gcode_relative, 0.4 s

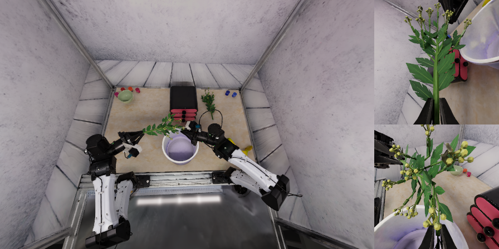R 243 -11 270, 40 88 -26, 91 -42 -3, 7. L 226 206 286, 58 -80 -15, -47 -18 -86, 7. Camera 3 18 900, 40 -8 -91, -5 -100 6

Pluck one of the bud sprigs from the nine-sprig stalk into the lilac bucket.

T1 G91 G1 X-22.2 Y-31.1 Z1.8 A-1.9 B-1.2 C1.1 S7.3
T2 G91 G1 X-0.7 Y-1.1 Z-0.2 A-0.1 B0.0 C-0.2 S0.0
